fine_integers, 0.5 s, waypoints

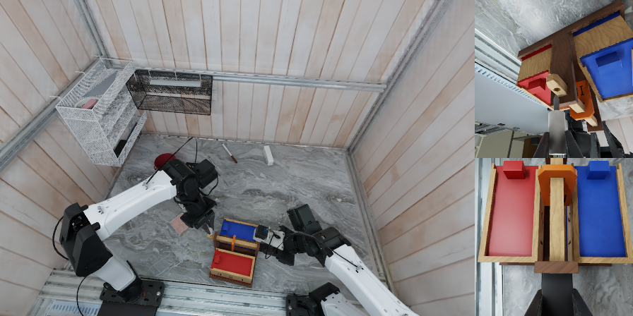R 144 -129 133, 8 61 -79, 99 -14 0, 23. L 168 61 189, -28 -37 -88, 81 -59 -1, 14. Camera -106 -41 880, 64 4 -77, 9 -100 2
14395,-12920,13276,-19783,-17247,-6757,2338,16824,6133,18856,25498,12948,-6364,1386

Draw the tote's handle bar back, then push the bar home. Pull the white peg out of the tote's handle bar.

14395,-12921,13277,-19797,-17247,-6765,1370,16897,6167,20394,25301,12958,-6448,0
